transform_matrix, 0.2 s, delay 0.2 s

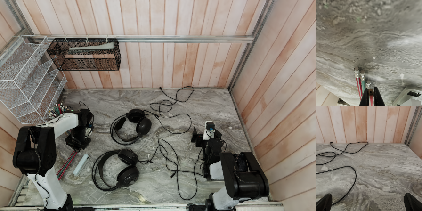R 361 -312 107, 98 -5 -20, -5 -100 1, 94. L 293 336 32, -17 32 -93, -35 -91 -24, 7. Camera -115 -65 889, 63 -2 -78, -2 -100 1
right matrix: 0.200 -0.050 0.979 0.361 0.003 -0.999 -0.052 -0.312 0.980 0.013 -0.200 0.107; gripper: 0.094
left matrix: 0.920 -0.350 -0.174 0.293 -0.285 -0.905 0.315 0.336 -0.268 -0.241 -0.933 0.032; gripper: 0.007

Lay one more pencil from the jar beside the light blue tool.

right matrix: 0.200 -0.050 0.979 0.361 0.002 -0.999 -0.051 -0.312 0.980 0.012 -0.199 0.107
left matrix: 0.895 -0.369 -0.251 0.274 -0.289 -0.908 0.305 0.336 -0.340 -0.200 -0.919 0.022; gripper: 0.004
